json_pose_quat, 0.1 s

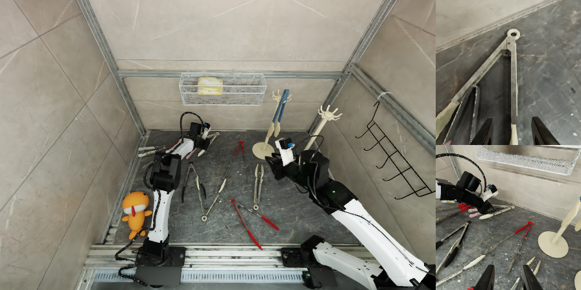R 293 -137 328, 81 46 -36, 50 -87 1, 29. L 591 145 64, 60 -31 -74, -46 -89 0, 39. Camera -114 72 885, 64 0 -77, 1 -100 1
{"right": {"position": [0.293, -0.137, 0.328], "rotation": [0.144, -0.797, -0.215, -0.546], "gripper": 0.029}, "left": {"position": [0.591, 0.145, 0.064], "rotation": [0.084, 0.906, -0.223, 0.349], "gripper": 0.039}}

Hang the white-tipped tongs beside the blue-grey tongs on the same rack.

{"right": {"position": [0.293, -0.136, 0.329], "rotation": [0.147, -0.796, -0.212, -0.547]}, "left": {"position": [0.594, 0.142, 0.061], "rotation": [0.084, 0.906, -0.223, 0.350]}}
